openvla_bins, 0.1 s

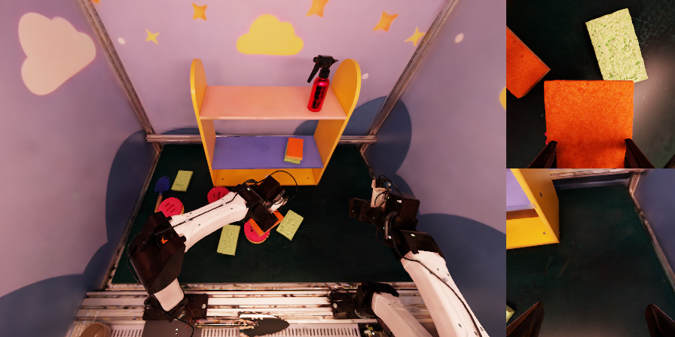R 401 126 704, 10 -21 97, 99 12 -8, 96. L 50 191 737, 28 45 85, 59 62 -53, 55. Camera 799, 1 -63 -78

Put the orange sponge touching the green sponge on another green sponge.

128 128 128 128 128 128 252 136 129 129 128 125 123 37
